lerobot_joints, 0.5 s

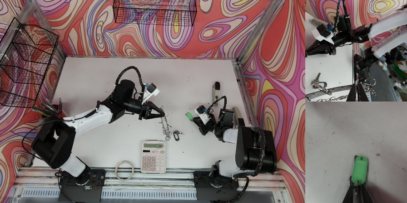R joints -9 87 19 17 -41 -39, 293 -239 22, 57 57 -59, 71 -71 -1, 9. L joints -35 91 54 12 64 -19, 227 -46 218, -21 -96 -18, -74 4 67, 2. Camera -123 -5 932, 50 0 -87, 1 -100 1
{"right_j1.pos": -8.6, "right_j2.pos": 87.2, "right_j3.pos": 19.5, "right_j4.pos": 16.9, "right_j5.pos": -40.8, "right_j6.pos": -39.2, "right_grip.pos": 10, "left_j1.pos": -35.4, "left_j2.pos": 91.4, "left_j3.pos": 53.8, "left_j4.pos": 12.3, "left_j5.pos": 64.4, "left_j6.pos": -18.7, "left_grip.pos": 2}

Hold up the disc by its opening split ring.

{"right_j1.pos": -9.3, "right_j2.pos": 86.9, "right_j3.pos": 19.4, "right_j4.pos": 16.4, "right_j5.pos": -41.2, "right_j6.pos": -39.6, "right_grip.pos": 9, "left_j1.pos": -35.4, "left_j2.pos": 91.4, "left_j3.pos": 53.8, "left_j4.pos": 12.3, "left_j5.pos": 64.4, "left_j6.pos": -18.7, "left_grip.pos": 0}
